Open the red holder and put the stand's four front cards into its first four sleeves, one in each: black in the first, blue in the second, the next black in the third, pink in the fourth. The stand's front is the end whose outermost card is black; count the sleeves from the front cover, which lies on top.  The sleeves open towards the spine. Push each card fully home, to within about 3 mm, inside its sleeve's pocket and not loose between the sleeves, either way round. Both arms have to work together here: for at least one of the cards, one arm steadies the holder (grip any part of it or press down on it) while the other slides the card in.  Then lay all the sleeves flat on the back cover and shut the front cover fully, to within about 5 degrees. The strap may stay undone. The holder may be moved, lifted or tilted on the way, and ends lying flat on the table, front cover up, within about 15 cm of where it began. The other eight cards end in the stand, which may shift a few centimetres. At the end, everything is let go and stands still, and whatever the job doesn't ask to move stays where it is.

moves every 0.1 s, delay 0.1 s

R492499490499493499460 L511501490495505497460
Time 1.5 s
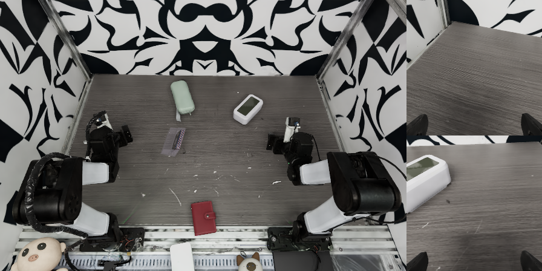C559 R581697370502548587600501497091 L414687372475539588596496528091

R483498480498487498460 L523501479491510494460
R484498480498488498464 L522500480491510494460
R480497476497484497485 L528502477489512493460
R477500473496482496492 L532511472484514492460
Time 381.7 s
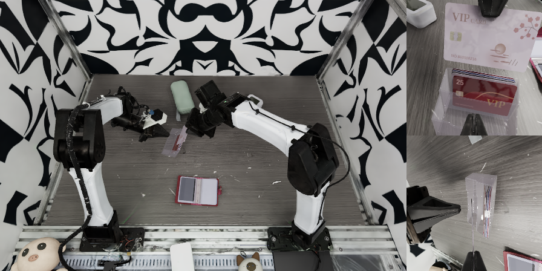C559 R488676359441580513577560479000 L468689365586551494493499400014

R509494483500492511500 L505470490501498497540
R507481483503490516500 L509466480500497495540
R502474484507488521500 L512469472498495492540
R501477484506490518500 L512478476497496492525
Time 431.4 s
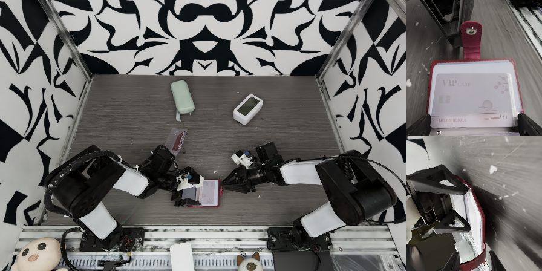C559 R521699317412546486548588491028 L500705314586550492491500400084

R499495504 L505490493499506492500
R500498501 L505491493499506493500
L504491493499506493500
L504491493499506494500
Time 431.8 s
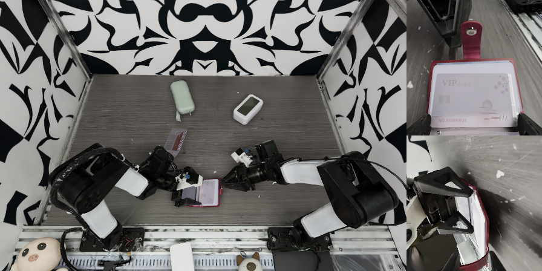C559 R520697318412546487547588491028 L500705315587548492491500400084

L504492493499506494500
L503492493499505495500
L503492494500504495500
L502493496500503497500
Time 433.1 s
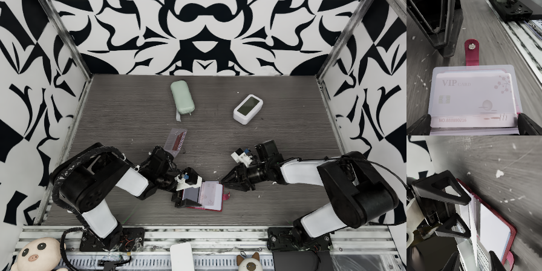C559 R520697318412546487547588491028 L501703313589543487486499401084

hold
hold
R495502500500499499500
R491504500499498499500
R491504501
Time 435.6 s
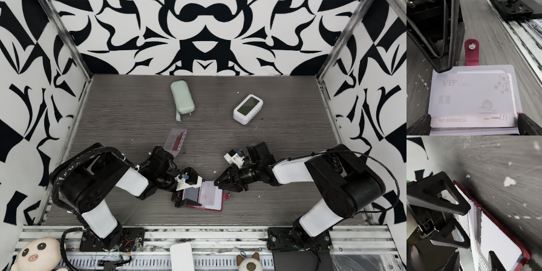C559 R515700318413547485548587492026 L501703313589544488487500401086

R500502500500500501495 L499493500500500500505
R500502500500500500495 L497488499
R504505498497501497495 L492481499496499501500
R507510496495502494495 L486478500494498501500
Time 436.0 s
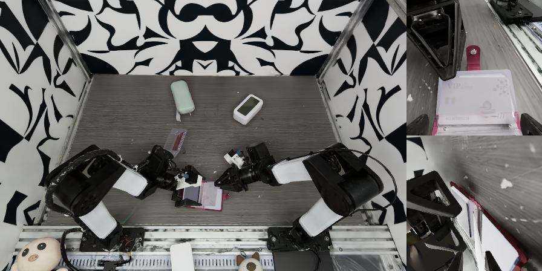C559 R515701318413547485548587492019 L501698314590543489487502401090

R508510494494503488495 L480484499489497503500
R509509494494503484495 L477489496486497504500
R508506494494503482495 L477493494484497504500
R507500498496503482495 L476494492483497504500
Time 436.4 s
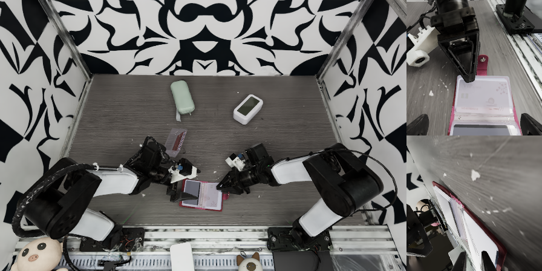C559 R517705316418555483557581486013 L496692317590543493493498400090

R504494500498503480495 L471495493480496504500
R503491501498503477495 L467495495477494503500
R502488502499503475495 L463497495474493503500
R505491503498505473495 L462498491472493503500
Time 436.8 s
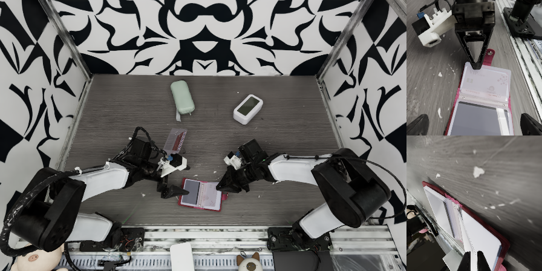C559 R515702316429568483570571488005 L487690320589545495503483401090

R508495501498506470500 L462498489472493502500
R511497501498507469500 L463498487471493502500
R512498501499507468500 L464499486470493501500
R513500501498506467500 L465498485469493500500
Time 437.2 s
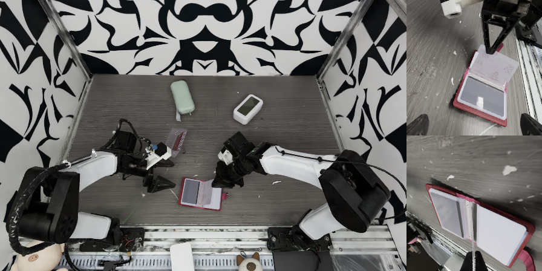C559 R511697317446583484584553489002 L473689325587549497518462409090

R513501500498506467508 L466495485470493500500
R514501501499506466500 L466494485470493500500
R515500501499505467500 L464491486472493500500
R516500500500505469500 L463490486473494500500
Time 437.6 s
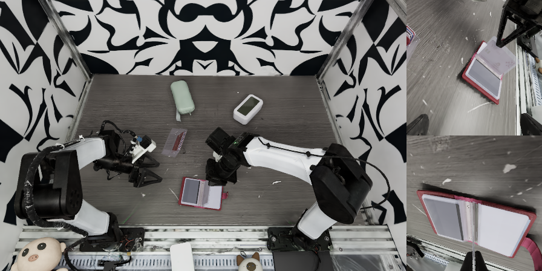C559 R508695317468593484594530488002 L460688327587549497530444423090

R518500500500504473500 L471490485477497499500
R518499500500504472500 L486491481482500498500
R517497500500504470500 L498493479486502497500
R510497502501503472500 L503494481488502497500
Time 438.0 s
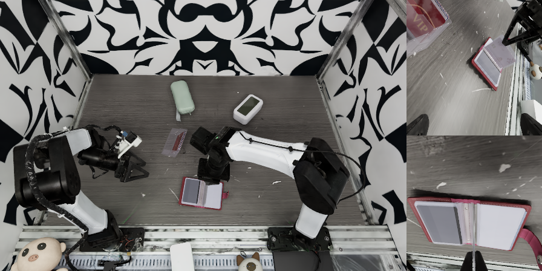C559 R506694318484597483598514487002 L452687328586550497534436431090

R507497502502502475500 L504495484489502497500
R505498504502502480500 L504496486490501497500
R504499505502502487500 L504496487491501497500
R503501505502502493500 L503497489492501497500
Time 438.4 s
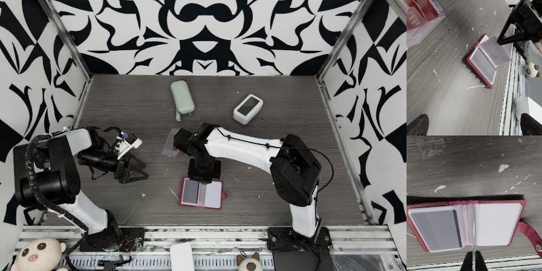C559 R503694318504599484599495489002 L452686326587550493533433433090

R502501505502502497500 L503497491493501498500
R499501505502502499500 L502498494495500499500
R500503505502502499500 L501498496
R500505505502502498500
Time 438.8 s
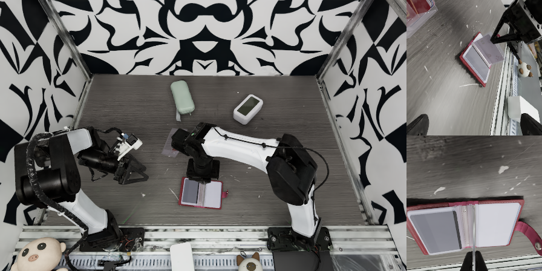C559 R503694318504599484599494489002 L453685324587548490531429437090

R502507504502502498500
R504508503502502497500
R504507502501502497500
R503507502501502498500
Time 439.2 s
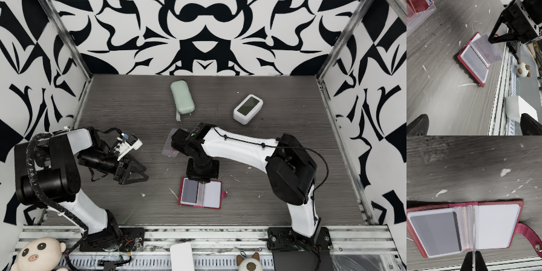C559 R503695319504599485599495489002 L453685324587548490531429437090

R503506502501502498500
R503506502501502498500
R503506502501502498500
R502505502501502498500
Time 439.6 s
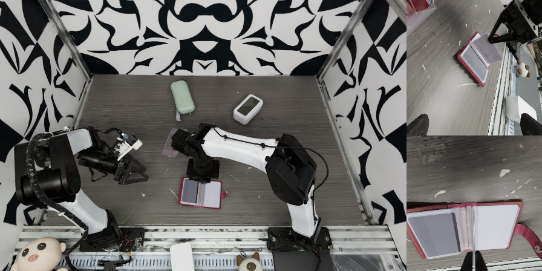C559 R503695319504599485599494489002 L453685324587548490532428438090

R502505502501502498500
R502504502
R501503502
R501502502
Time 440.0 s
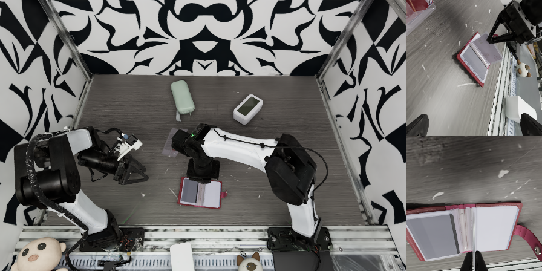C559 R504696319505599485599494488002 L453685324587548490532429438090

R501502501
hold
hold
hold
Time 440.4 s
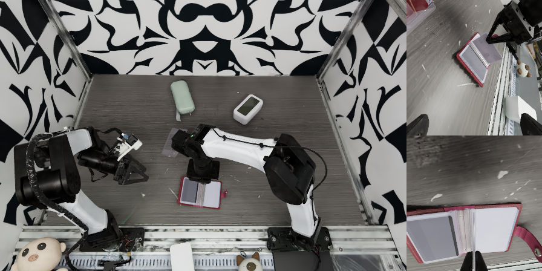C559 R504697319505599485599493487002 L453685324587548490532429437090

hold
R502496499500500499500
R503492497499500498500
R501489498498501495500
R499486497498501492500
R494485497498500490500
R492485495497500489500
R493487494497500490500
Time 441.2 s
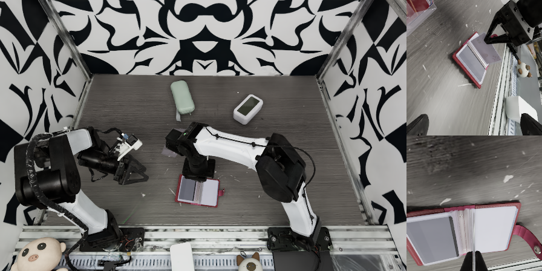C559 R500696321510599486598488487002 L453685324587548490532429437090

R496489493496500491500
R500490492496500492500
R502489492496500493500
R502489492496500494500
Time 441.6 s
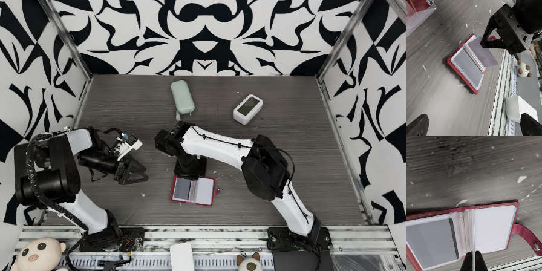C559 R495697322517598486597481487002 L453685324587548490532429437090

R501491492496500494500
R500492492496500494500
R499493492496500494500
R500493492497500496500
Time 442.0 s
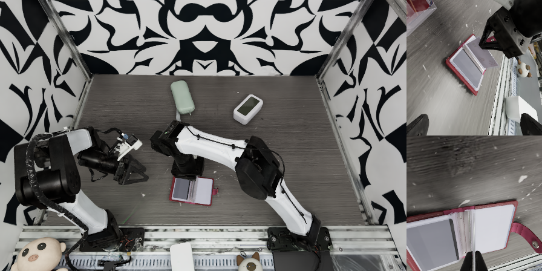C559 R494697322522597486596476487002 L453685324587548490532429437090

R500493492497500498500
R501493492497500499500
R501493492497500499500
R501493492497500499500
R501493492497500499500
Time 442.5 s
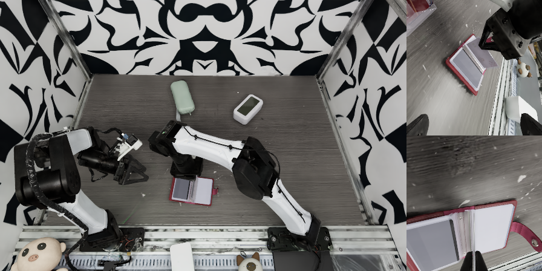C559 R494697322523596486596475487002 L453685324587548490532429437090

R501493493497500499500
R503493493497500499500
R504494494497500499500
R505496495497500499500
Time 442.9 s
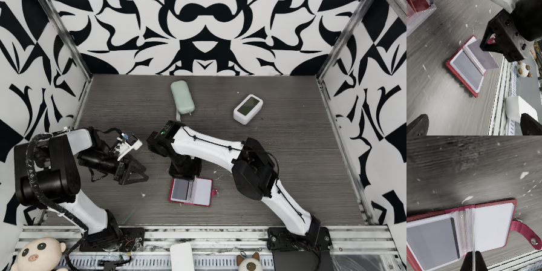C559 R493696321523596485596475487002 L453685324587548490532429437090

R504496496
R503497498
R503497499
R503497499
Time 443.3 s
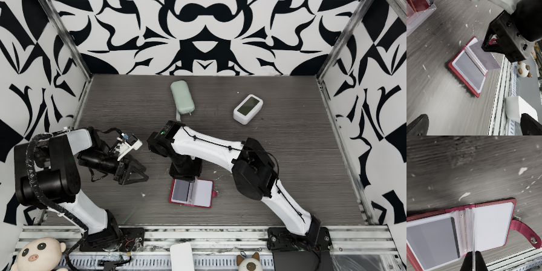C559 R493696320523596484596475487002 L453685324587548490532429437090

R503497500
R503498500
R503498500
R503498500
R503498500
R502498500
R502498500
R502497500
R501497499
R501497499
R501497499
R501497500
R502500500501500502500
R502503499501500505500
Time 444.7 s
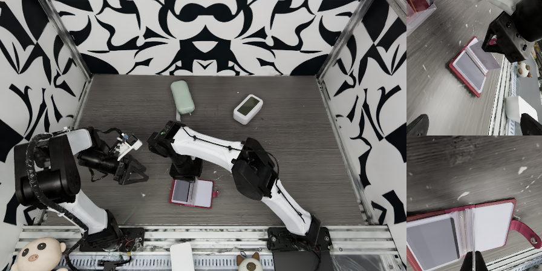C559 R494696320524596483596474488002 L453685324587548490532429437090

R506503497502500506500
R501503500503500508500
R497503504504500509500
R493504507505500510500
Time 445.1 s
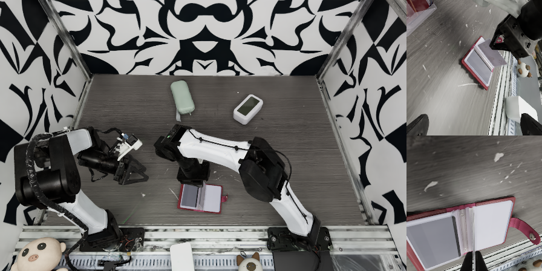C559 R501695316527594480595471490002 L453685324587548490532429437090

R489506509505500509500
R489506509504501509500
R489506509504501508500
R491506508504501508500
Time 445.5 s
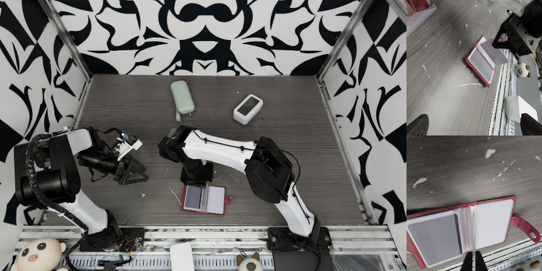C559 R504695315525595480595472490002 L453685324587548490532429437090

R492505507504500508500
R492505507504500508500
R489505508504500508500
R486505510505501508500
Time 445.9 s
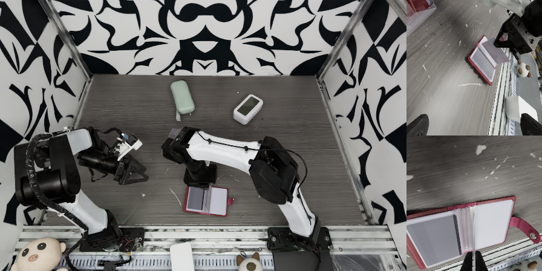C559 R506695313525595480596473490002 L453685324587548490532429437090

R484505511505501508500
R485506511504501507500
R484506511504501507500
R484506511504501507500
R485506511504501507500
R485505511505501507500
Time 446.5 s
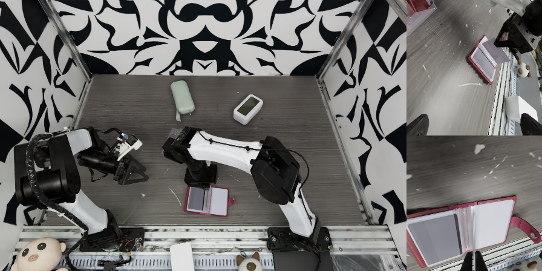C559 R506695313524595480596473489002 L453685324587548490532429437090

R485505510504500507500
R487505508504500506500
R492503505503500503500
R497501502
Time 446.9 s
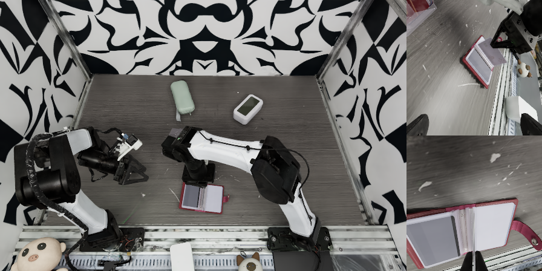C559 R503696316518597483597480488002 L453685324587548490532429437090

hold
R503500499
R504500498
R503500499
R503500499
R503500499
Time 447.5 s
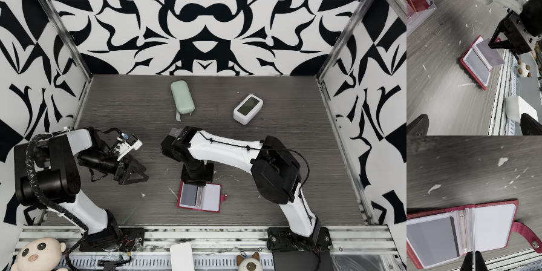C559 R502696316517597484597481488002 L453685324587548490532429437090

R503500499
R503500499
R504500498
R503501498
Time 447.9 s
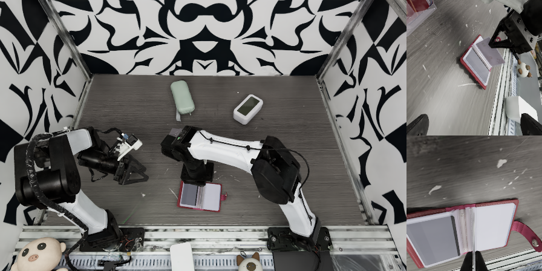C559 R502696317517597485597481488002 L453685324587548490532429437090

R503501498
R502501498
R501502498
R501502499
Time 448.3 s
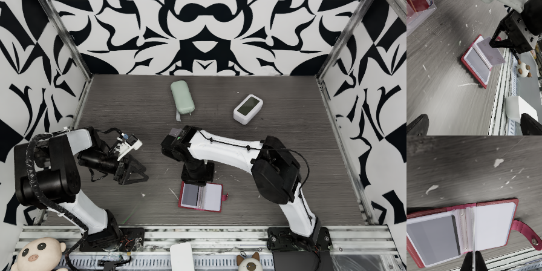C559 R502695316518597484597480488002 L453685324587548490532429437090

R501502499
R501502499
R497502501505500502540
R493502503511500503540
R489502506517500505540
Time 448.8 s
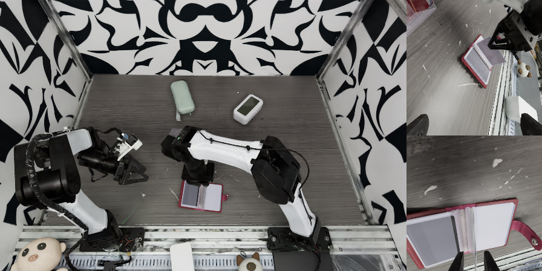C559 R503696316519597485597479487030 L453685324587548490532429437090

R482498509521499508531
R478492512523499511522
R476489516525499512507
R473490509516499516500
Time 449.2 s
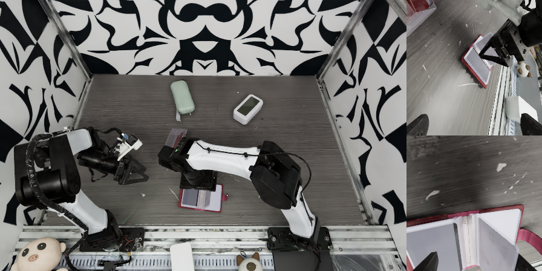C559 R501699316519598502597481486071 L453685324587548490532429437090

R469492501506497519500
R465492499501497522500
R461491499500497524500
R461491499500497524500
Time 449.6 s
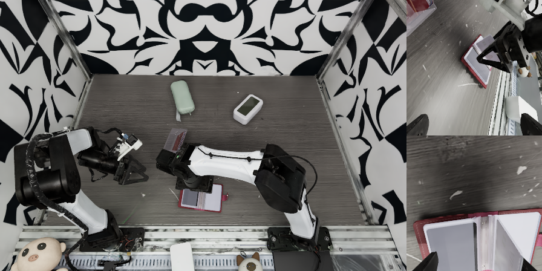C559 R496700316508600506599493486071 L453685324587548490532429437090

R461490499500497523500
R466493498500497520500
R470495497500497518500
R476498497499497514500
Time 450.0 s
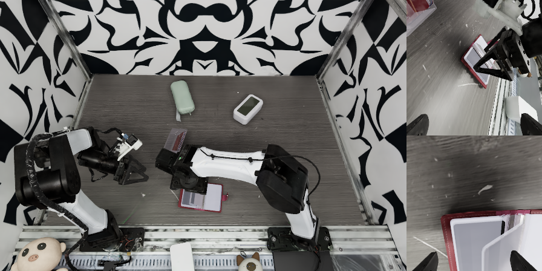C559 R490702316497600504599504486071 L453685324587548490532429437090

R478498498499497512500
R480496499500497510500
R483499499501497508500
R486502499501497507500
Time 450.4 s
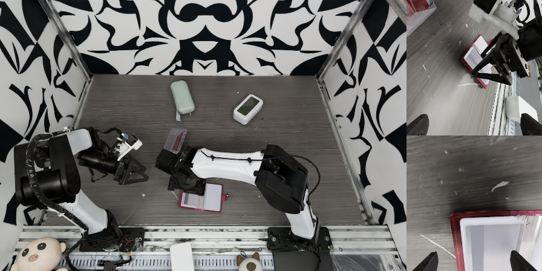C559 R487703315492600503599509486071 L453685324587548490532429437090

R487504499501498506500
R488505498501497505500
R489506498500497505500
R488507498500497504500
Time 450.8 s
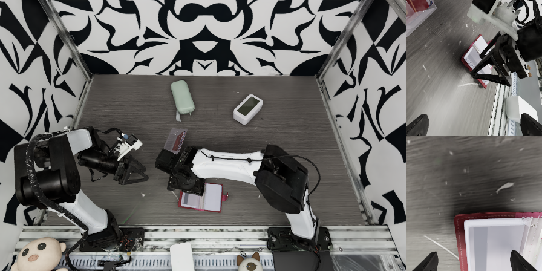C559 R487703315490599503599510486071 L453685324587548490532429437090

R488507497500497504500
R489506498500498504500
R488503498501498505500
R488503498501498505500
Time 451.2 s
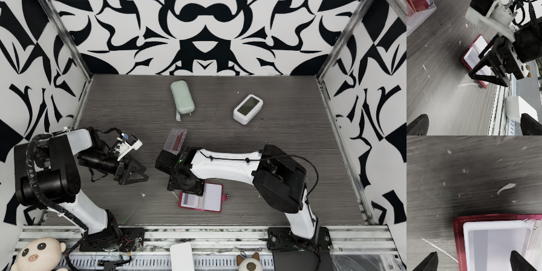C559 R487704315491600503599510486071 L453685324587548490532429437090

R488503498501497505500
R488503498501497505500
R489503498500498504500
R491502498500498504500
R492502499500498503500
R493502500500499503500
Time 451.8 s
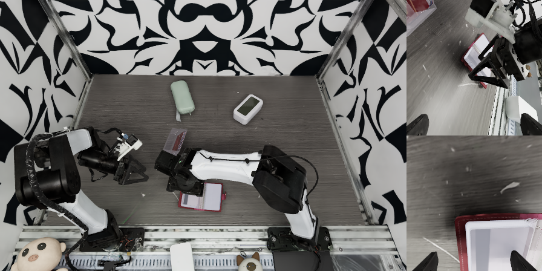C559 R486705315490599504599510487071 L453685324587548490532429437090

R493502500500499503500
R495500500498499503500
R498497499496499503500
R500492498496499503500
R503487497496499503500
R508484495497500503500
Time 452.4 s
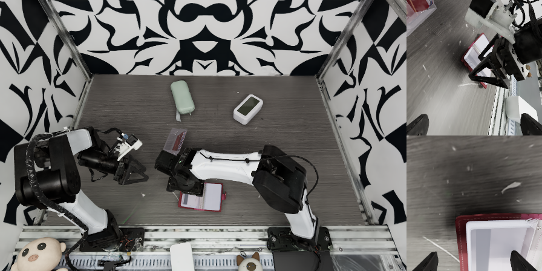C559 R486705315490599503599510488071 L453685324587548490532429437090

R512481494497500503500
R514481494498500503500
R514481497
R510481501
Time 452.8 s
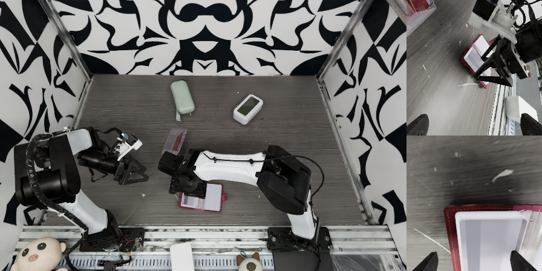C559 R489704312489599499599511488071 L453685324587548490532429437090

R505481504501501503500
R502482505501501503500
R502483505
R502483505
